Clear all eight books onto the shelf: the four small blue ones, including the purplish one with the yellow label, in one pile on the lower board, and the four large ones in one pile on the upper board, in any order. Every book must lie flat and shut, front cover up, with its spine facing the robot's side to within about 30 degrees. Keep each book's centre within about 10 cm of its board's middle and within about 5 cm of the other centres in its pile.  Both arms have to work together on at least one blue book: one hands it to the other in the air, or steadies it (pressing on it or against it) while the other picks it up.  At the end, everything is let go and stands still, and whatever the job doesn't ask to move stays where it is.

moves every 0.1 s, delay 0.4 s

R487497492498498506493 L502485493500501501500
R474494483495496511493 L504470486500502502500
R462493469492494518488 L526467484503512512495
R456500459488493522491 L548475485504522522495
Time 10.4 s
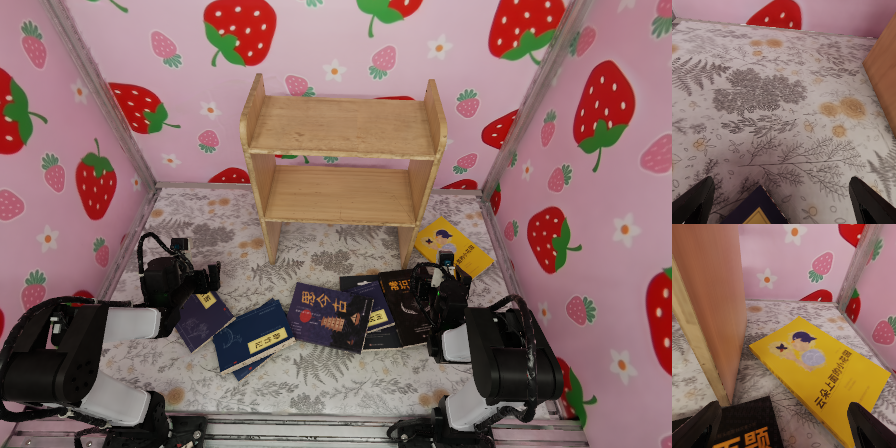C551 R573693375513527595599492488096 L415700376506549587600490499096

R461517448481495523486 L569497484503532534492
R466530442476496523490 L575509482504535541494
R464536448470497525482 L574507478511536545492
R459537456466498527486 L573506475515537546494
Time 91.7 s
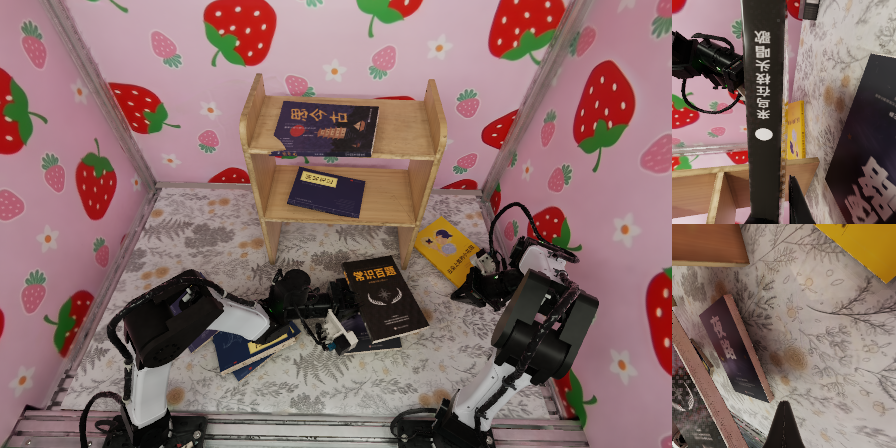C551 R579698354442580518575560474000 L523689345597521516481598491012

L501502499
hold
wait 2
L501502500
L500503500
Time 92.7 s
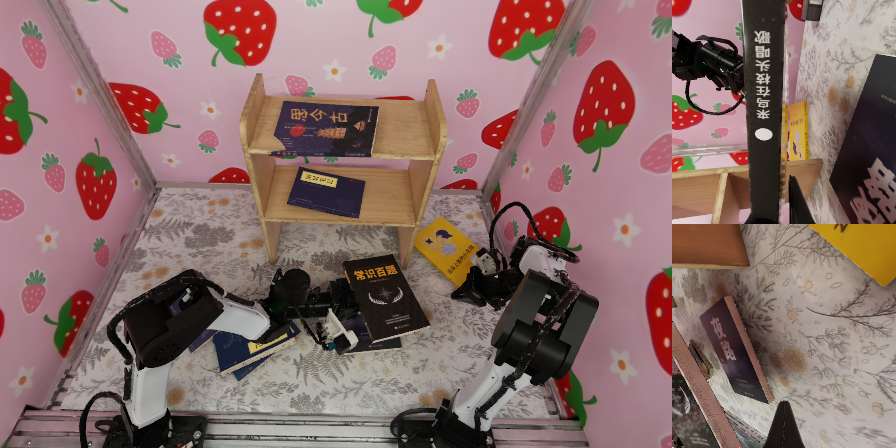C551 R579698355443580518576560474000 L524688345597520515481598492012

L491462498501486501490
L480439495502478500490
L469421494504473498490
L454425495502469498490
L444441497500466500490
L432462497496464502490
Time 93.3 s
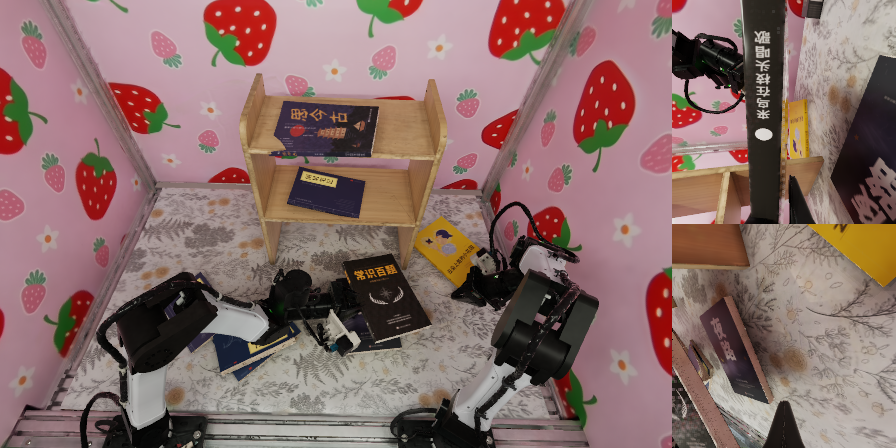C551 R579698355443580518576560474000 L524684344596521520480598492012

L425474497495463502490
L422479499495464502490
L421478501496464501490
L443465513497467501490
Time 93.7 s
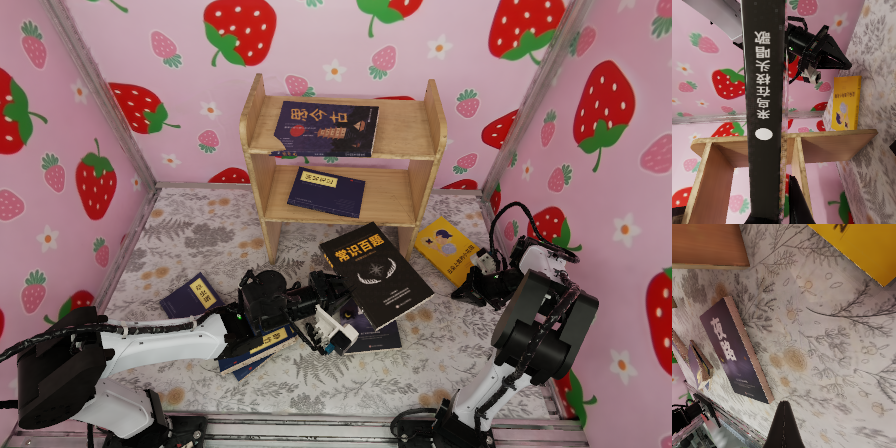C551 R579698355443580518576560474000 L514653337590509542491600498012

L464455523498470501490
L485441531498473502490
L493432530500475500490
L493433527500477500490
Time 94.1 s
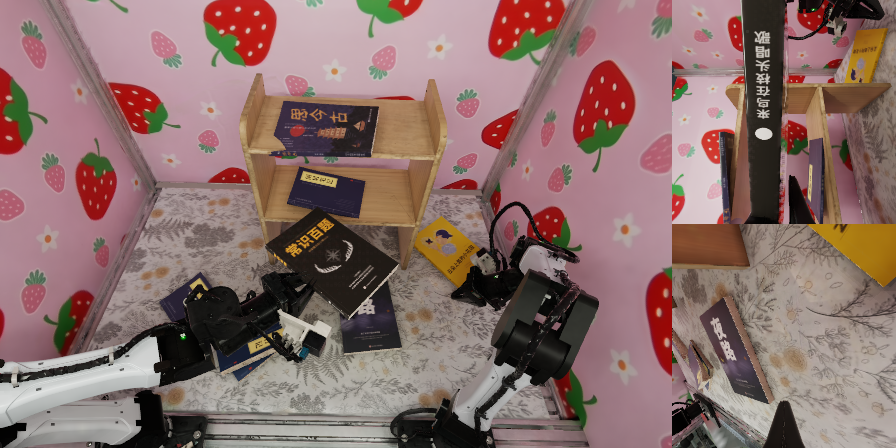C551 R579698355443580518576560474000 L492636333573505568496600496012

L491438524500478501490
L493455535499479503490
L496470544499480505490
L501493561497483506490
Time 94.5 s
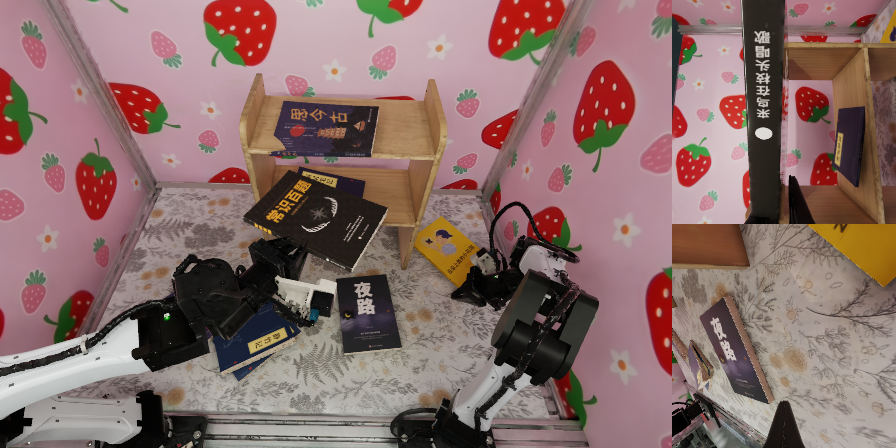C551 R579698355443580518576560474000 L493612341557502582501600497012

L501508575497483507490
L500517574497487506490
L501518565498492504490
L501514550499497502490
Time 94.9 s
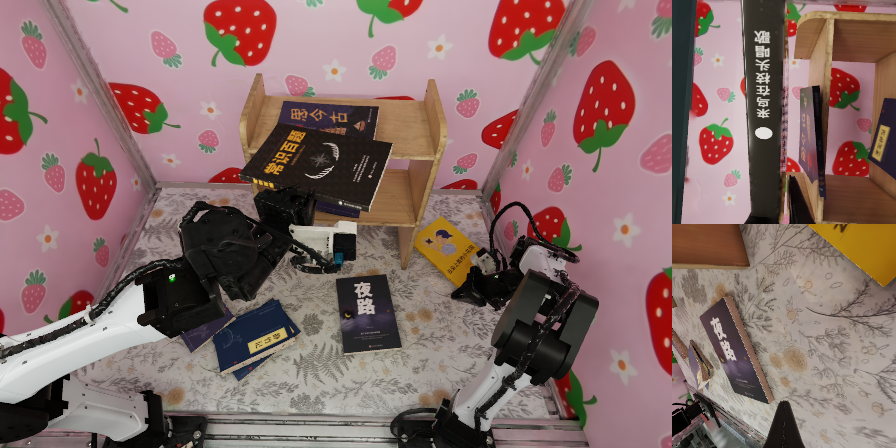C551 R579698355443580518576560474000 L496595352544499590503600500012

L500508540
L498504525
L496503514502500497490
L495503507502499497490
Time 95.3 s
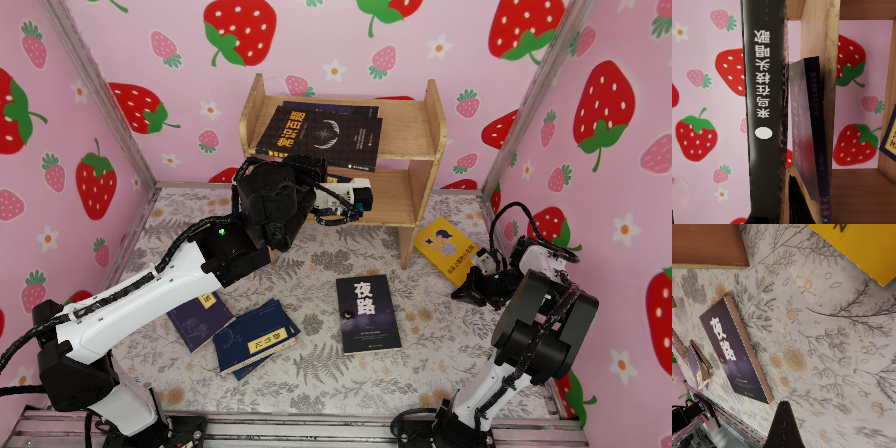C551 R579698355443580518576560474000 L498603376532505595496600495012

L495506505501499498490
L494508505
L493506504
L492506504500497499520
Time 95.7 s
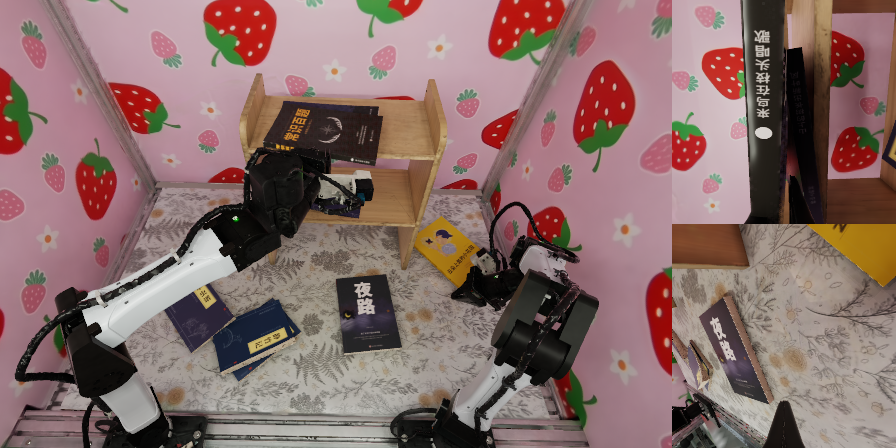C551 R579698355443580518576560474000 L499605381533505594497600496012

L492507504500497499520
L491508503500497499536
L491514502498497501520
L490516499497497502514
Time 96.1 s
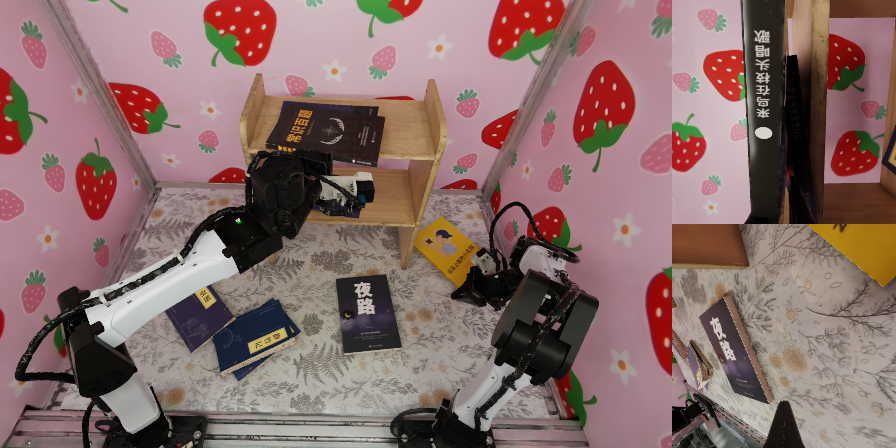C551 R579698355443580518576560474000 L500606382534504594498600497015

L489516496497497503505
L488515489497497503500
L487512482497497503500
L486509471497497503500
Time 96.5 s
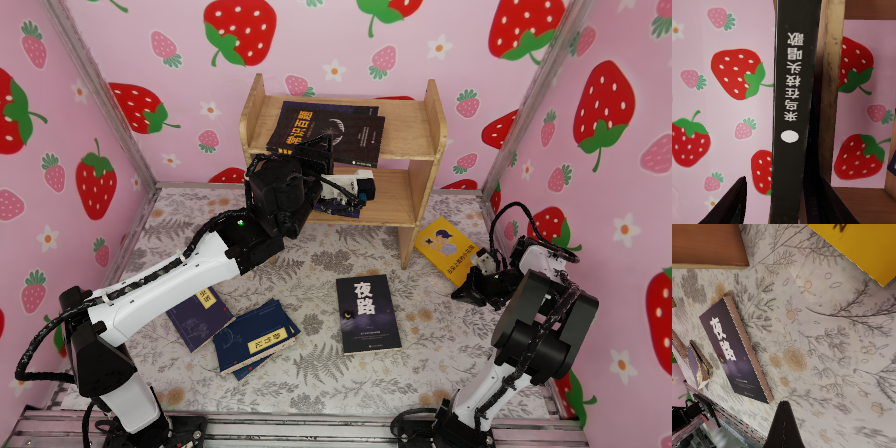C551 R579698355443580518576560474000 L500605382534500594501600499051

L485507463497497503500
L485507471497496503500
L485508482497495503500
L487513495496494504500
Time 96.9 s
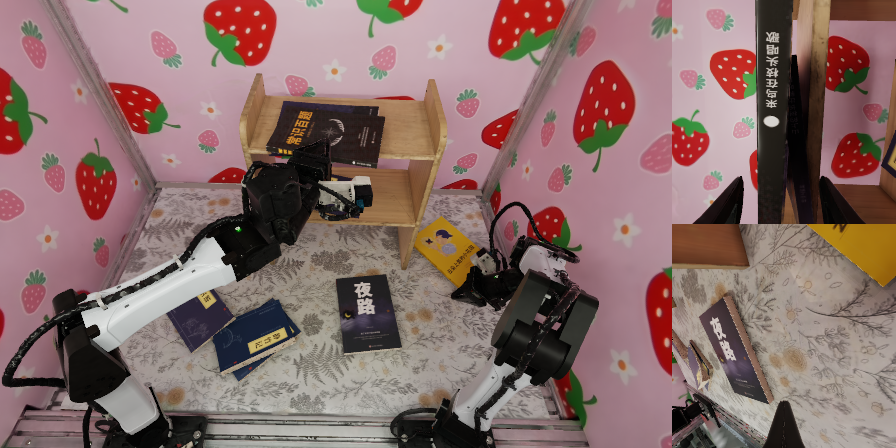C551 R579698355443580518576560474000 L499607379535500594501600499054

L490520501495494506500
L491522502495495506500
L492521501495496506500
L493522501495496506500
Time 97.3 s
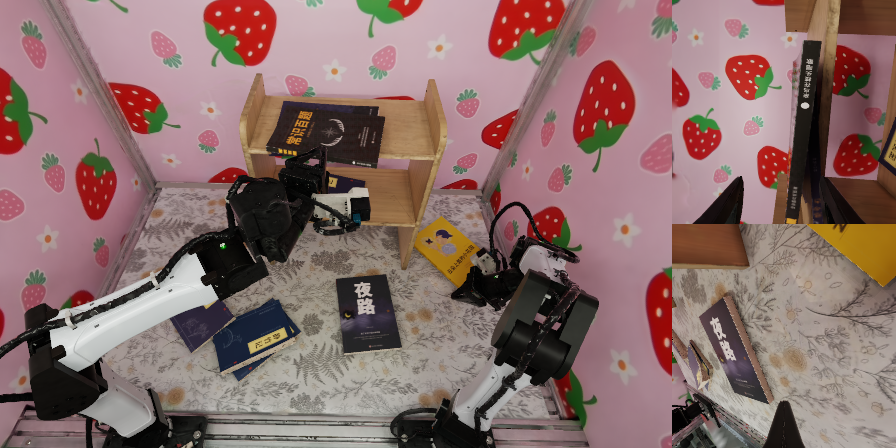C551 R579698355443580518576560474000 L497602369536497593504600501054

L493521501495496506500
L494518500495497506500
L495511500497498504500
L496505499
